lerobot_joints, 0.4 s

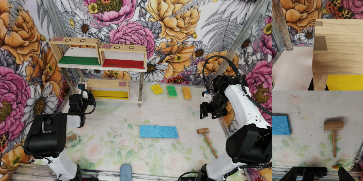R joints -11 93 94 -92 0 -11, 270 -357 196, -2 0 -100, 1 -100 0, 62. L joints 5 98 40 50 8 1, 477 321 159, 99 -5 -15, -5 -100 1, 7. Camera -113 50 790, 69 -3 -72, -1 -100 4
{"right_j1.pos": -10.7, "right_j2.pos": 93.4, "right_j3.pos": 94.4, "right_j4.pos": -92.1, "right_j5.pos": 0.1, "right_j6.pos": -11.3, "right_grip.pos": 66, "left_j1.pos": 5.0, "left_j2.pos": 98.2, "left_j3.pos": 40.0, "left_j4.pos": 49.7, "left_j5.pos": 7.9, "left_j6.pos": 0.5, "left_grip.pos": 7}

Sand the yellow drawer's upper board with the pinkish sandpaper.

{"right_j1.pos": -10.7, "right_j2.pos": 93.4, "right_j3.pos": 94.4, "right_j4.pos": -92.1, "right_j5.pos": 0.1, "right_j6.pos": -11.3, "right_grip.pos": 66, "left_j1.pos": 2.6, "left_j2.pos": 117.7, "left_j3.pos": 66.4, "left_j4.pos": 38.6, "left_j5.pos": 5.5, "left_j6.pos": 0.7, "left_grip.pos": 0}
